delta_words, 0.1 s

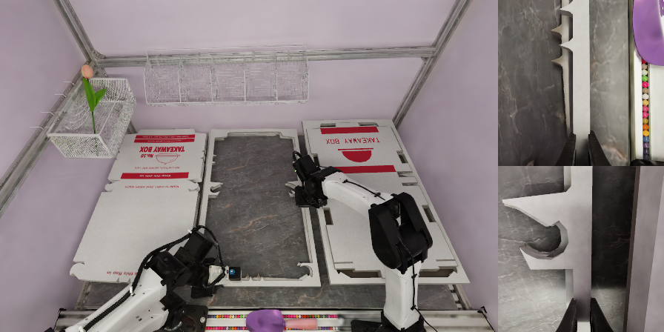R 181 843 474, 0 96 26, 100 0 0, 12. L -116 836 198, 44 90 2, 0 2 -100, 12. Camera 876, -3 79 61, 100 3 0

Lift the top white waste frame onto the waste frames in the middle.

R left 1 near 2 tipaway 0 open 12 L right 3 up 2 near 1 tipright 1 open 17
